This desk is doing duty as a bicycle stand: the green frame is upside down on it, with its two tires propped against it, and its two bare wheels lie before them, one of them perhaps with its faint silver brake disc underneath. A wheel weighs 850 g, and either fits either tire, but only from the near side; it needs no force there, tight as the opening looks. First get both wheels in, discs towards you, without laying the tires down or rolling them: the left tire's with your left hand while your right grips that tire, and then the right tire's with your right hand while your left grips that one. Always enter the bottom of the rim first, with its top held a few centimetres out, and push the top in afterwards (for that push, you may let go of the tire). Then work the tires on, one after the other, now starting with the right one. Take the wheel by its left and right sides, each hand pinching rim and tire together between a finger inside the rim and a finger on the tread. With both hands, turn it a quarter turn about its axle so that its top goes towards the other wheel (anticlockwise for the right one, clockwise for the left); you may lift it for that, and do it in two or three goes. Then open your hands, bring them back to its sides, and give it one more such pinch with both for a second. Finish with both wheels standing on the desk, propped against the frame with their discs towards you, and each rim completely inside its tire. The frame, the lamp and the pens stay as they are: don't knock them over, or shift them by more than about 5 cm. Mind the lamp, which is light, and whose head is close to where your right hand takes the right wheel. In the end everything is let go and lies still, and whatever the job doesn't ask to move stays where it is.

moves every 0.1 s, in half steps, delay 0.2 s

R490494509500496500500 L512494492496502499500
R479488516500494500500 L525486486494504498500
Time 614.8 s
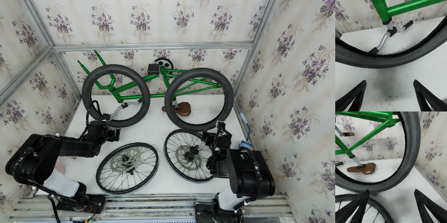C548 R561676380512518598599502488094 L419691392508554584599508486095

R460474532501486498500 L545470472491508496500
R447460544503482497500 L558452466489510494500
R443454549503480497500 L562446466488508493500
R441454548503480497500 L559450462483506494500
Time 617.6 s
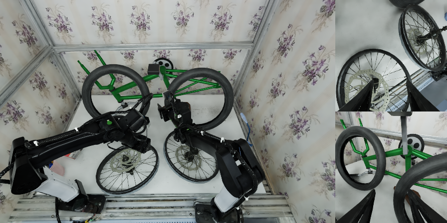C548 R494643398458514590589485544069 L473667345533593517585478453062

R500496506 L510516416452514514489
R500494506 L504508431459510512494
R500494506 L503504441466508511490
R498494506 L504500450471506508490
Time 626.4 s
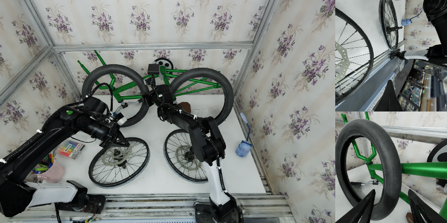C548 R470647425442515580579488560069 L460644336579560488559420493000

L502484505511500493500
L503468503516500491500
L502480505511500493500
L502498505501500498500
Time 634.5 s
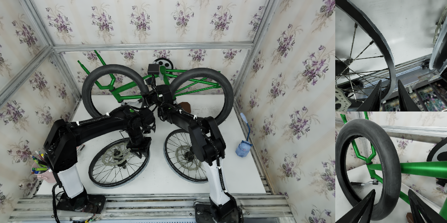C548 R470647425441515580579488560069 L472679340521593471595474484033

L505516493
L508520495
L508520496
L509518499
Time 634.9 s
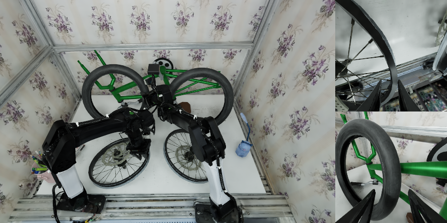C548 R470647425441515580579488560069 L472681338521593471595474484033

L507516498
L507516498
L505518498
L505516498
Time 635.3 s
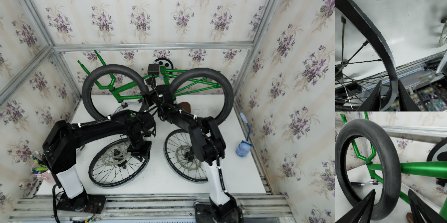C548 R470647425441515580579488560069 L473684338522593472595473483033

L503512499
L503506499
L502506501
L500506500
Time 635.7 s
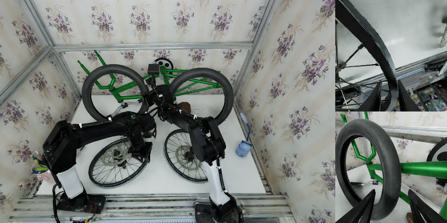C548 R470647425441515580579488560069 L473685337522593472595473483033

L500506500
L500506500
L499504497
L499504497
L498504499
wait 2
L503504497499500502493
L508506496499500502493
L505506498499500502469
L505502498500500500473
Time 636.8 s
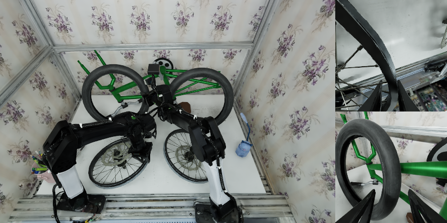C548 R470647425441515580579488560069 L474686337522594472595473484028

L501500498500500500486
L498500499499498502486
L500500500499500502486
L497494503501496498490
L496486509502494494490
L491466518504488484490
L488448526507484475490
L480426535509478465490
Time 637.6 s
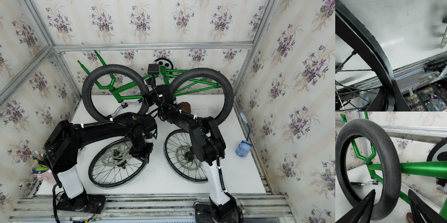C548 R470647425441515580579488560068 L474685338525593473594471485015

L479410539509476459490
L477402534510478457490
L472400528510480457490
L467400526510480457490
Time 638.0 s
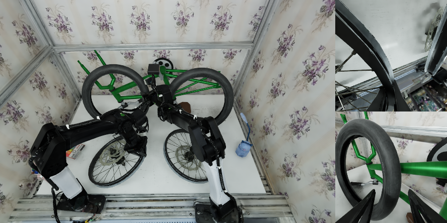C548 R470647425441515580579488560068 L470676345543589482590456495015

L463400525511480455490
L457400522511480455490
L454400519513482454490
L451400516514484452490
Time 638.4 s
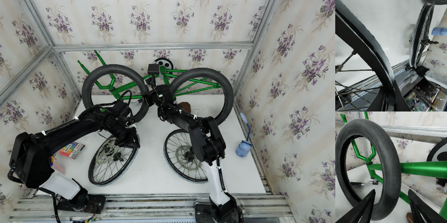C548 R470647425441515580579488560068 L463667349557581490582443505015

L448400513516486452490
L445404509516486452490
L443406504518488451490
L449408500519488454490
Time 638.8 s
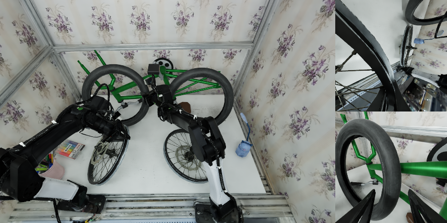C548 R470647425441515580579488560068 L452657354571570503569429514015

L454410498521488455490
L472412496521484461490
L484408496522480465490
L501404498524476471490
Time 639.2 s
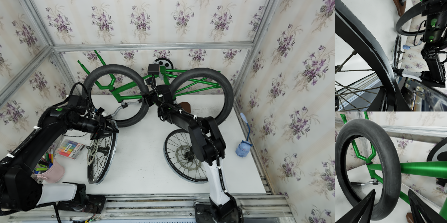C548 R470647425441515580579488560068 L442649357580558517555419519015

L508394507525470473490
L510388519532466478490
L508384529536464484490
L506396530537470486490
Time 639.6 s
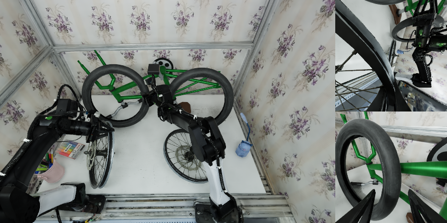C548 R470647425441515580579488560068 L441644355580552529545415529015

L503406531537476488490
L500418528536484490490
L502424524535492492490
L503424520537498493490
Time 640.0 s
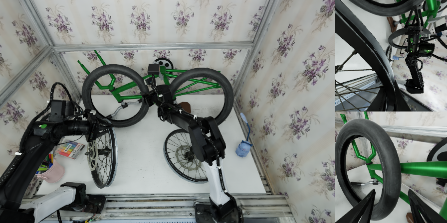C548 R470647425441515580579488560068 L441640356576551541539415535015

L504422517539502493490
L505422515541504494490
L507422515541504494490
L507424515539504493490
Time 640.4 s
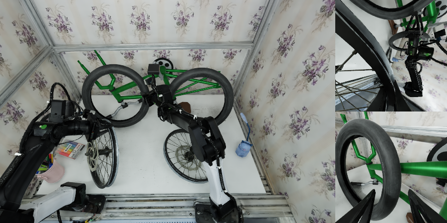C548 R470647425441515580579488560068 L441640357574552542539415536015

L507430515534504494490
L505440515530504494490
L506454513523504496490
L505470510516502497490
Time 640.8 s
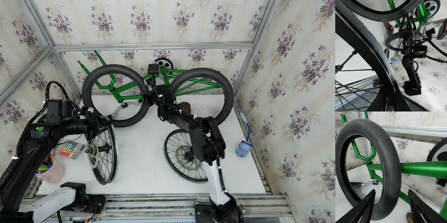C548 R470647425441515580579488560068 L441634358575546546537411528015

L504484508511502500490
L500492504506500500490
L499496502
hold
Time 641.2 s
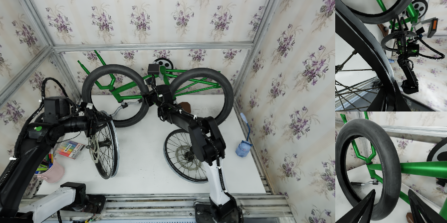C548 R470647425441515580579488560068 L441631359576542549536409522015

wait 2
R503504503
R504508506498502499500
R506512507
R507514509496502499500
R507512509 L497498507502496501490
R508508507 L494494515503492499490
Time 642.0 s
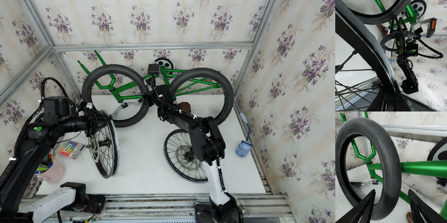C548 R470648425442516580579488560068 L441631359577542549536409521015

R508502507 L488488532505478498490
R508500507 L482482549506466496490
R508500507 L474478563507456494490
R508500507 L471478572507450494490
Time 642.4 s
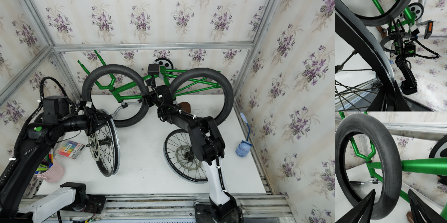C548 R470649425442516580579488560068 L441629361574540554534408521015

R505500510 L466478579507446494490
R497498514 L463478582509442493490
R485496522 L461478588509440493490
R478494530 L457474591512438492490
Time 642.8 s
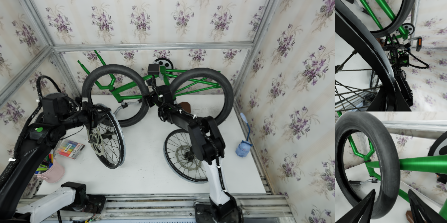C548 R471650426442518580579489560068 L439625369563537568528407524015

R477492528 L455470592512438492490
R480494520 L452462589514436490490
R486494508 L451452586516436491490
R489490502 L449442585521434491490
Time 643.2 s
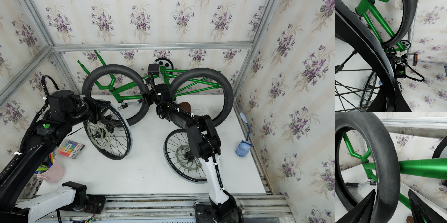C548 R468651431442517580579489560068 L436625379547536581521407529015

R490488498 L447436585525434490490
R492486499 L444434581525434490490
R492486499502500501460 L443436579525434490490
R490486498502500501460 L441436576523432489490
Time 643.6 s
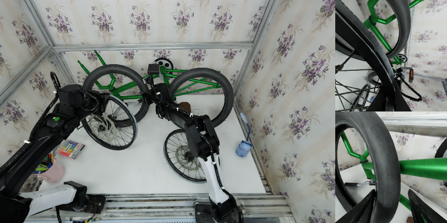C548 R468651432442518580579489560068 L433622390527532591513405530015

R494488500502500501460 L446444580523438489490
R497488501504502501460 L451454580522446491490
R501488503504502501460 L459462559520458493490
R501488503504502501460 L466470551517468494490
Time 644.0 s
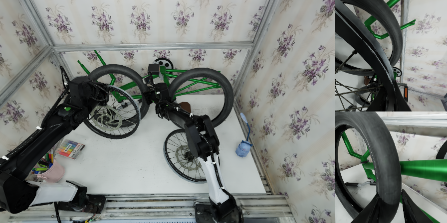C548 R467651431442519579579489560041 L430618403507527596505404527015

R499490502 L471472543517474496490
R501490503 L475472544517478496490
R501490503 L476474540517480496490
R501490503 L475472533515482495490
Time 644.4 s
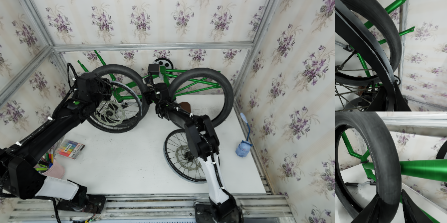C548 R467651431442519579579489560041 L430620410501526597503403526015

R501490503 L471470527515482495490
R501490503 L471468526515482495490
R501490503 L474468524515484495490
R501490503 L476470525514484497490
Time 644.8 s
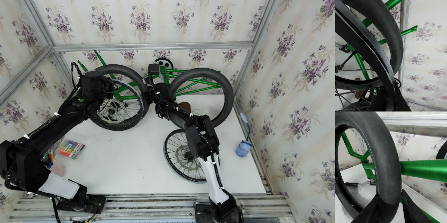C548 R467651431442519579579489560041 L430621413500526597503403526015

R501490503 L476472525514484497490
R501490503 L476470519514484497490
R502492501 L474468514514484497490
R502492501 L473466509514484497490
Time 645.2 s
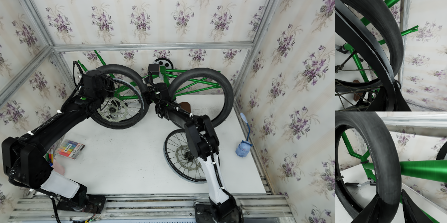C548 R467651432442519579579489560041 L430622416499525597502403525015

R502492501 L472464507514484497490
R502492501 L472464507514484497490
R502492501 L472464507512484496490
R502492501 L474468507512486496490
R502494501 L479476505510488497490
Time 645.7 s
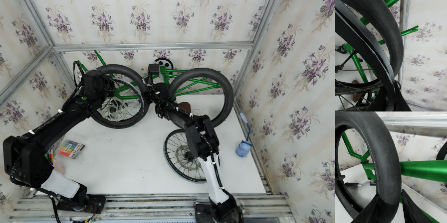C548 R467651432442518579579489560041 L430621417498524597502403524015

R502492501 L488490504505492498490
R502494501 L496500500
R502494501 L500506500
R504494501 L504506500
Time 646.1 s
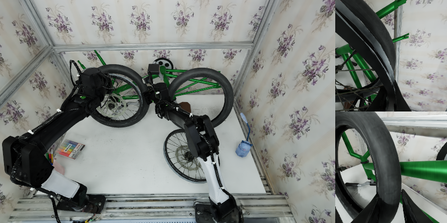C548 R467651431442518580579488560041 L427617417493519598499402519015

R504496501 L504504500
R504496501 L504506500
R502496501 L504504500
L503504499
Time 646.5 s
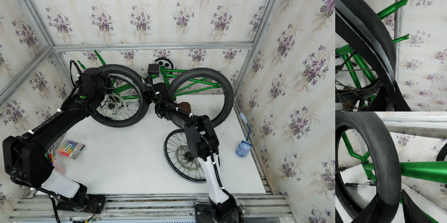C548 R467651431442518580579488560041 L427617418493519598499402519015

L503504499
L503504499
L503504499
L502508507
L501512513
L500522528
L497526537502500501490
L493518536
L494508528506500500490
L497494514509500499490
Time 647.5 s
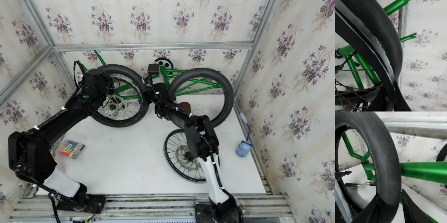C548 R467651431442518580579488560041 L427623422493523597500403523015

L498486506509500499490
L497486503508500501490
L497492501
L497494501
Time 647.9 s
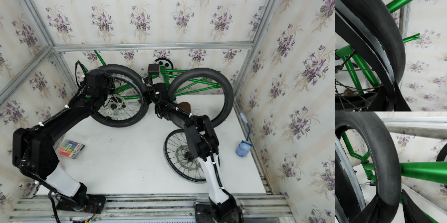C548 R467651431442518580579488560041 L427623424493521598499402521015

L497496501
L497500503
L496506505
L496514509
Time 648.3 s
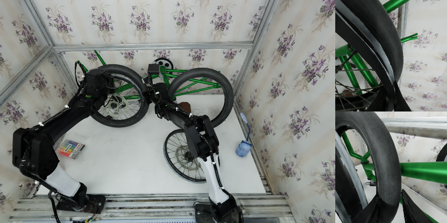C548 R467651431442518580579488560041 L427622424493519598499402519015

L497524514
L497532518
L497534518
L499530515
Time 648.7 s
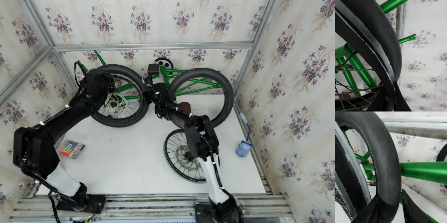C548 R467651431442518580579488560041 L426623426492518598499402518015

L500528513
L500526511
L500526511
L501526509
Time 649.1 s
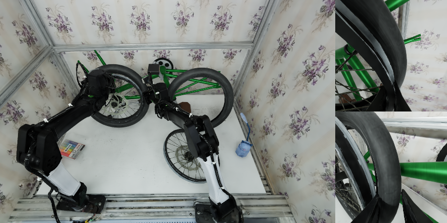C548 R467651431442518580579488560041 L426625428492518598499402518015

L501524509
L500522506
L500520506
L500518504
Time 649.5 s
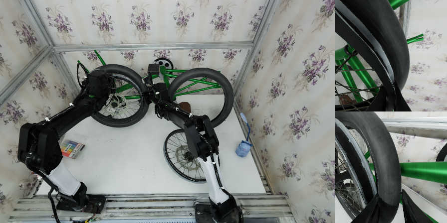C548 R467651431442518580579488560041 L426626429492518598500402518015

L500518504
L500518504
L500518504
L500518504
L499514504
L499510502
